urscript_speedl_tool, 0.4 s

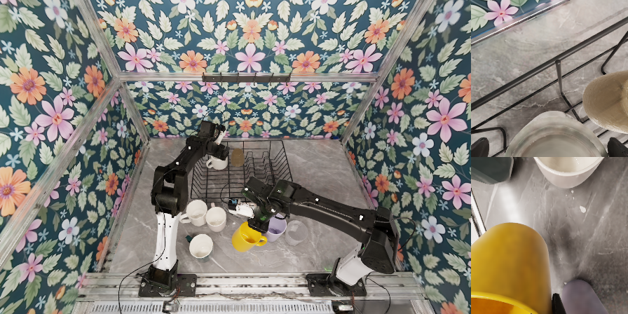R 61 743 291, -31 95 -1, 28 10 95, 6. L -78 783 685, 29 79 54, 88 1 -48, 95. Camera 899, 0 77 63, 100 0 0

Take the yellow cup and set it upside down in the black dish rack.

speedl(in_tool([0.047, 0.071, -0.119, -0.24, 0.95, -0.39]), a=5) # right
rq_move(255) # right
speedl(in_tool([0.028, 0.051, -0.139, -0.30, -0.03, -0.43]), a=5) # left
rq_move(0) # left
